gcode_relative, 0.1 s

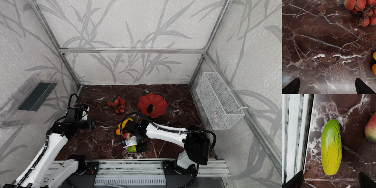R 120 -49 92, -3 12 -99, 97 24 0, 85. L 238 283 169, 56 0 -83, -1 -100 -1, 84. Camera -128 -59 888, 65 -1 -76, 0 -100 1

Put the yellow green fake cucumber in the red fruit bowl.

T1 G91 G1 X0.4 Y1.7 Z-7.4 A0.0 B0.0 C0.0 S84.1
T2 G91 G1 X0.0 Y0.0 Z0.0 A0.0 B0.0 C0.0 S84.7
